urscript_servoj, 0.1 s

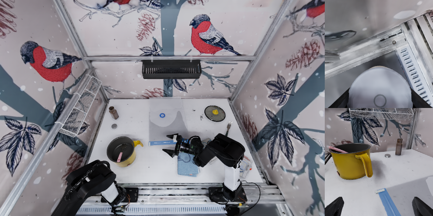R joints 40 114 29 84 -33 -2, 263 37 114, 28 96 -2, 96 -28 -1, 90. L joints 146 81 55 -58 29 77, -157 507 112, 19 45 -87, 92 -39 1, 74. Camera -98 64 897, 64 0 -77, -1 -100 0
servoj([0.6946, 1.9919, 0.4984, 1.4652, -0.5784, -0.0267]) # right
rq_move(1) # right
servoj([2.5499, 1.4056, 0.9599, -1.0202, 0.5101, 1.3474]) # left
rq_move(48) # left

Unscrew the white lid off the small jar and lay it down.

rq_move(0) # right
servoj([2.4967, 1.1523, 0.9114, -1.2490, 0.6289, 1.5743]) # left
rq_move(163) # left
